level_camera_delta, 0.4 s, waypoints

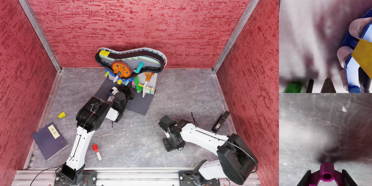R 199 930 287, 1 100 -1, 95 -1 30, 45. L -35 860 664, 29 0 96, -33 -94 10, 0. Camera 962, 2 82 57, 100 -3 0

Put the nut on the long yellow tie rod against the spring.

R474430529507495517456 L500500500500500500500
